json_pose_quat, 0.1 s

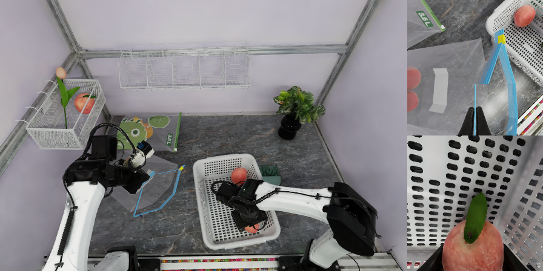R 147 -115 53, 6 -18 -98, 36 -91 19, 62. L 236 245 231, 40 -40 -82, -63 -77 7, 1. Camera -125 53 875, 64 -1 -77, -2 -100 -1
{"right": {"position": [0.147, -0.115, 0.053], "rotation": [0.092, 0.978, 0.185, 0.013], "gripper": 0.062}, "left": {"position": [0.236, 0.245, 0.231], "rotation": [0.130, 0.903, -0.310, 0.268], "gripper": 0.001}}

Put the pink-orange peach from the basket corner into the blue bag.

{"right": {"position": [0.147, -0.113, 0.065], "rotation": [0.093, 0.978, 0.185, 0.013], "gripper": 0.045}, "left": {"position": [0.236, 0.246, 0.230], "gripper": 0.000}}
